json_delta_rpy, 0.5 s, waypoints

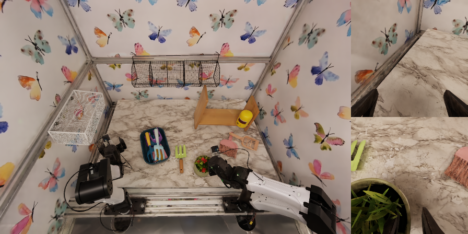R 200 -165 90, 67 12 -73, 20 -98 1, 31. L 325 425 101, 85 43 -30, 45 -89 2, 93. Camera -110 51 902, 62 -1 -79, -1 -100 0

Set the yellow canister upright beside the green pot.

{"right": {"position": {"x": 1.7, "y": -7.0, "z": 123.1}, "rotation": {"roll": 0.7, "pitch": -2.6, "yaw": -2.6}, "grip": 0.34}, "left": {"rotation": {"roll": -0.1, "pitch": -0.1, "yaw": 0.0}}}
